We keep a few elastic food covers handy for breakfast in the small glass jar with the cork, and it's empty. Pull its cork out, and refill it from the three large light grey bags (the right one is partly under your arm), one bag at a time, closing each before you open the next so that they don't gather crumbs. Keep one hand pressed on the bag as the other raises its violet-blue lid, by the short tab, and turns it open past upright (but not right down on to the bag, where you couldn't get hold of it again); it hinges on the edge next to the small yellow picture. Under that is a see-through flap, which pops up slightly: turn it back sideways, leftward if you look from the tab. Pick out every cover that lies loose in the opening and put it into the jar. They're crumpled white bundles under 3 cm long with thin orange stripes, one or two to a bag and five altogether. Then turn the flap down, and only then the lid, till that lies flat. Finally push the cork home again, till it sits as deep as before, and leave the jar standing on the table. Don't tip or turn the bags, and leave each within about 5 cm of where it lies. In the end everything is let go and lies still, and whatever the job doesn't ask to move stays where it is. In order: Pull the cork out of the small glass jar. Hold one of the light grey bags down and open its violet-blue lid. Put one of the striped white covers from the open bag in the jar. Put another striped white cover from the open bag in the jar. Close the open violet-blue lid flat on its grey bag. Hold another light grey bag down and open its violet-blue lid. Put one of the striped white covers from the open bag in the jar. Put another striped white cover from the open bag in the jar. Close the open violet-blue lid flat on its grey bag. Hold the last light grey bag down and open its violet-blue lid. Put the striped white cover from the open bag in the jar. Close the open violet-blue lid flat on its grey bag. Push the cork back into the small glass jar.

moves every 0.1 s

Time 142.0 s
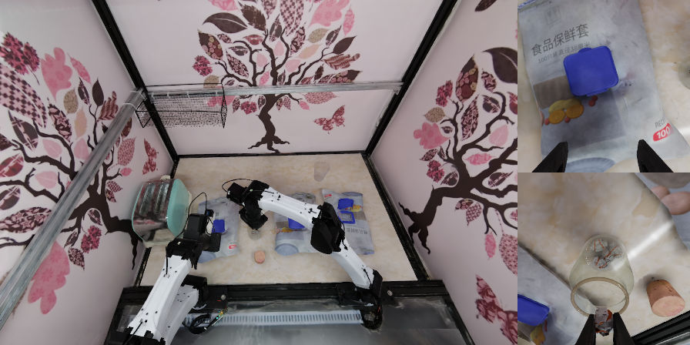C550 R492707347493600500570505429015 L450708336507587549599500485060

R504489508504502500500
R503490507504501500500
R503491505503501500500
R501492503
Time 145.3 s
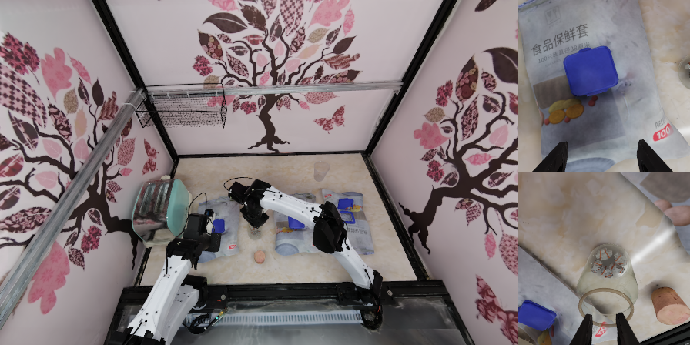C550 R493707350492600505568509427021 L450708336507587549599500485060

R500503500
R502496499498500498500
R504488497497500496500
R499483500499500498500
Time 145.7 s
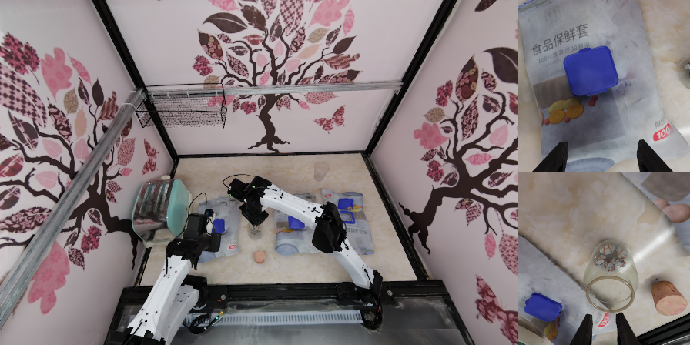C550 R492701351490599506568511427021 L450708336507587549599500485060

R497486502499500500500
R517492502497503497494
R536494504496507495494
R556491509496511496490
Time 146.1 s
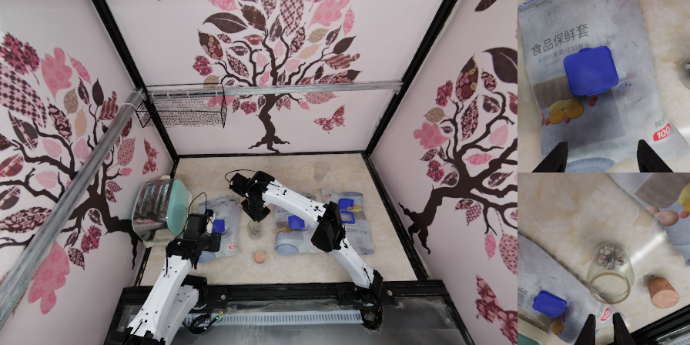C550 R497699352493600503566507425014 L450708336507587549599500485060

R565476513499514500491
R567474517502515503493
R564484518503515504495
R566508515501514502500
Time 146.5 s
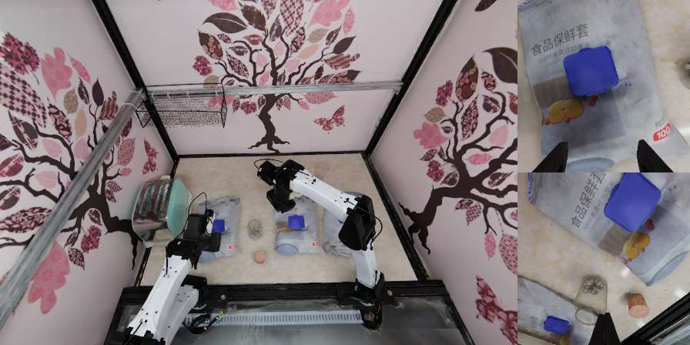C550 R522692357495600503551506414000 L450708336507587549599500485060

R568524513499513500500
R568530513499512500500
R566527516501511500500
R566525517502511501504
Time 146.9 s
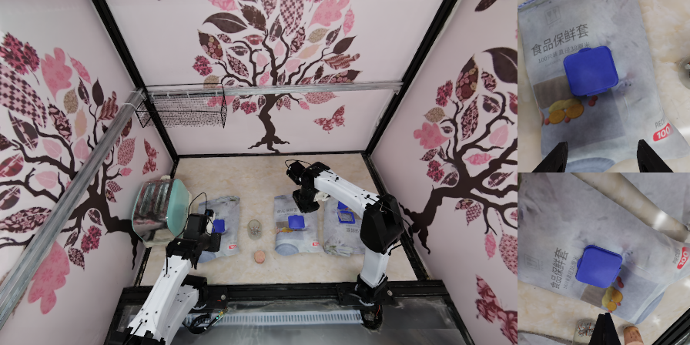C550 R545700359498600499536500407000 L450708336507587549599500485060

R566524517503511500500
R568526516503511500500
R568526515502511499500
R557525513503509499500
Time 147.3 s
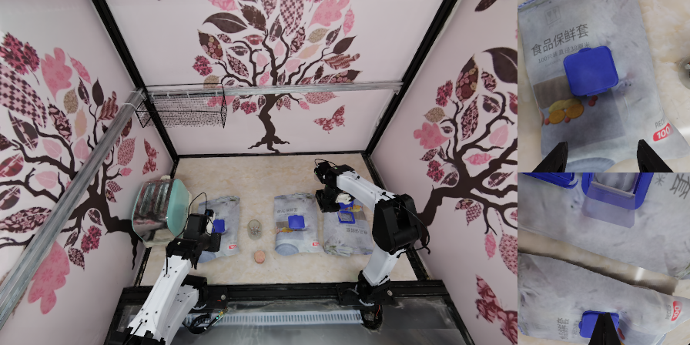C550 R572709364499600498516498401000 L450708336507587549599500485060

R545524512503506499500
R527524505502502499500
R514525499500499498500
R506520497500497498500
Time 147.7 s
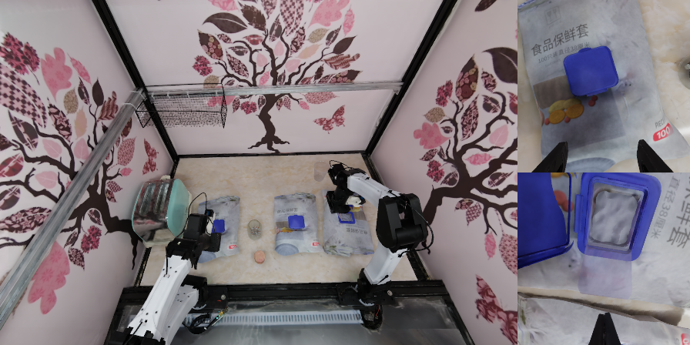C550 R581715365498600499509499400000 L450708336507587549599500485060

R503514497499497498500
R502510498500497498500
R502509498
R502509497
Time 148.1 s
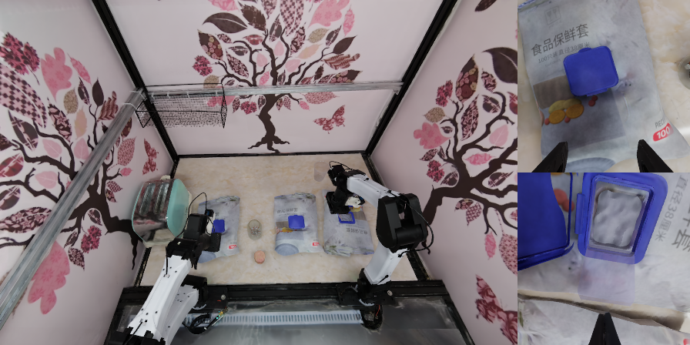C550 R581716365498600500511500401000 L450708336507587549599500485060

R502509496
R502507496
R501505498
R501503500
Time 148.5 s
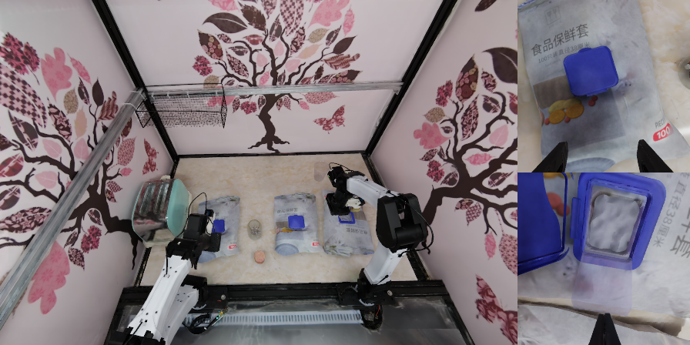C550 R582718365500600499512499401000 L450708336507587549599500485060

R500503500
R500502499
hold
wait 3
R505500498499499500500
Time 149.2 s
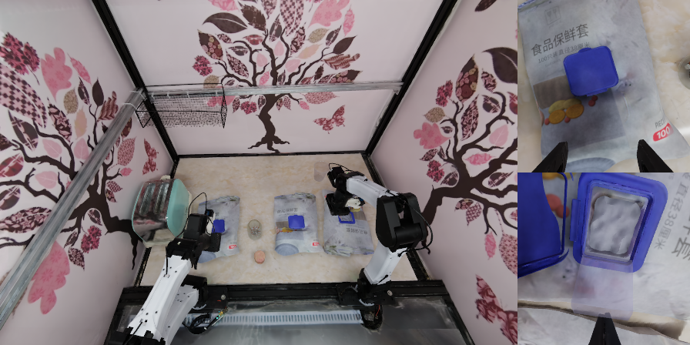C550 R582718365500600499512499401000 L450708336507587549599500485060

R511500496498498500500
R518495497
R523490499500498501500
R529491500501499501500
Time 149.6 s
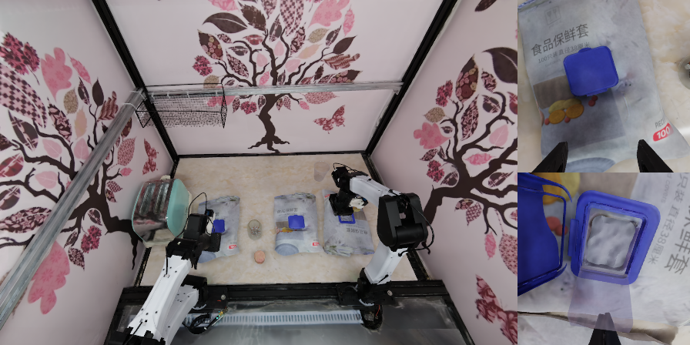C550 R586718364500600497514497401000 L450708336507587549599500485060

R532491502503499501500
R530496502503500501500
R527501502504500500500
R520507501503500500500
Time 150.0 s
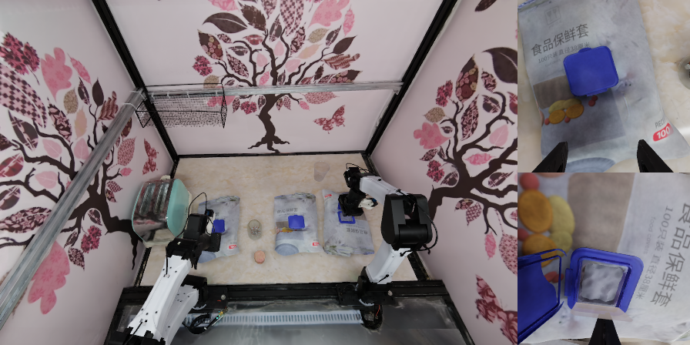C550 R597720363500600496512497401000 L450708336507587549599500485060

R516512500
R511509496500499501500
R508507492497500501500
R504490494496500501500
